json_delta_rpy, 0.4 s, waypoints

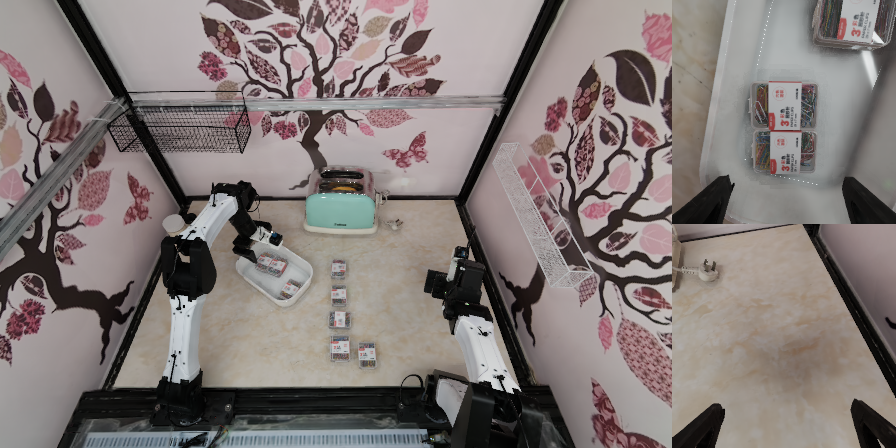R 299 -382 130, 73 -19 -66, -25 -97 0, 93. L 438 191 89, -11 -24 -97, -92 39 1, 78. Camera -129 -60 899, 64 0 -77, -1 -100 -1

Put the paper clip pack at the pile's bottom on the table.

{"right": {"position": {"x": 0.2, "y": 0.0, "z": 0.2}, "rotation": {"roll": 0.0, "pitch": 0.0, "yaw": -0.1}}, "left": {"position": {"x": -1.3, "y": -3.6, "z": -63.5}, "rotation": {"roll": -0.7, "pitch": -3.3, "yaw": 0.0}, "grip": 0.85}}
